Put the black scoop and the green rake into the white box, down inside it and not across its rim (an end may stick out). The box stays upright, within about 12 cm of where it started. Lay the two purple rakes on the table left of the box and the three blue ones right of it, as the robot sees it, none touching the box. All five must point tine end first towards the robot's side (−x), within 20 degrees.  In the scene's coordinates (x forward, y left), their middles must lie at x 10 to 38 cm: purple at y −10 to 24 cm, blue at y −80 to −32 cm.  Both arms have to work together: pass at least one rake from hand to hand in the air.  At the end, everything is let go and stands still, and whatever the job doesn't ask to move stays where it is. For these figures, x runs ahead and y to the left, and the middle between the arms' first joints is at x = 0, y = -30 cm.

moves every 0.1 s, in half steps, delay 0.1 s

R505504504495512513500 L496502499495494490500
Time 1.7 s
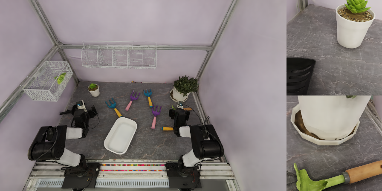C551 R574701375528541587596487475091 L399697373475533591595492530091

R510506508490524526500 L490504498490488481500
R520506516488548545488 L479504499481474463491
R529502519487568559488 L468498499477460451491
R536508513486586563480 L460504492470444442480
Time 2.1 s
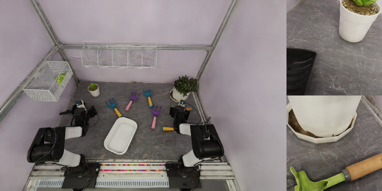C551 R576701377532548582593498464083 L399698373474541587592485535085

R536524500480594565486 L454522479461434437484
R536538490481602559482 L454534468458424440476
R537538481483610551489 L450540461457416442484
R536536477489610541490 L453546455457410448480
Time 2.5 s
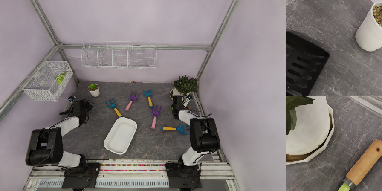C551 R580700384545563563567523429059 L393694376466559573571466561057

R537534473493608530500 L452546451457406454488
R541550476494590517500 L452538446460400464488
R541564481495572509500 L452530446463396472494
R540574485494548500500 L453526442466398483500
